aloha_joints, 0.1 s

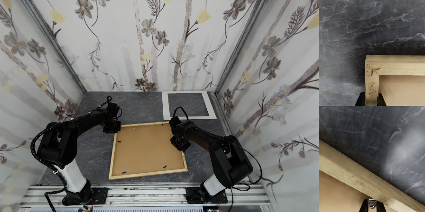R joints 26 94 55 -51 0 72, 240 -188 29, 0 -1 -100, -72 -69 1, 8. L joints -14 108 71 -46 -2 -20, 356 226 28, 13 2 -99, 9 -100 -1, 13. Camera -60 -60 803, 64 -1 -77, -1 -100 1
[-0.241, 1.877, 1.234, -0.811, -0.032, -0.350, 0.14, 0.448, 1.639, 0.959, -0.889, 0.007, 1.249, 0.08]

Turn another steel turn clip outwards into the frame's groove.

[-0.241, 1.877, 1.234, -0.811, -0.032, -0.347, 0.00, 0.448, 1.638, 0.957, -0.888, 0.007, 1.323, 0.00]
